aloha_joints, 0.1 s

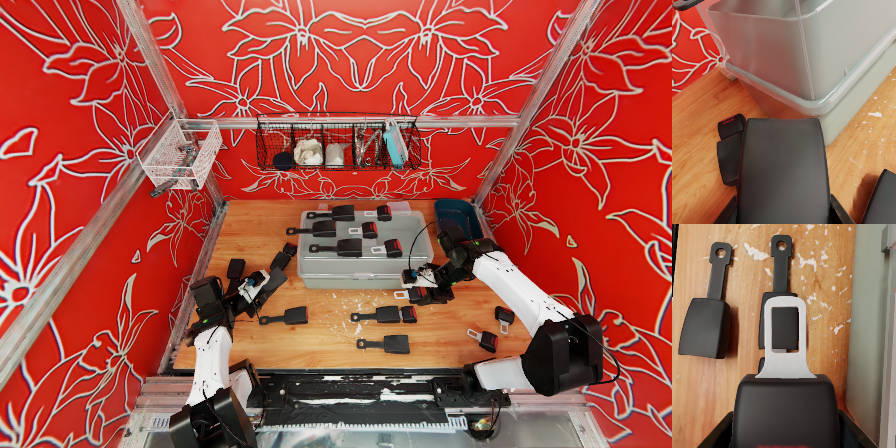R joints 13 81 64 -68 -27 -81, 228 -178 146, -2 46 -89, 100 8 2, 53. L joints 25 51 22 -14 56 55, 260 273 143, 72 -58 -39, -68 -68 -27, 48. Camera -129 66 887, 65 0 -76, 0 -100 0
[0.442, 0.899, 0.386, -0.236, 0.971, 0.963, 0.49, 0.221, 1.409, 1.111, -1.190, -0.467, -1.418, 0.54]

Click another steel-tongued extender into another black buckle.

[0.326, 0.686, 0.349, -0.553, 1.097, 1.069, 0.05, 0.355, 1.450, 1.235, -1.208, -0.489, -1.295, 0.12]
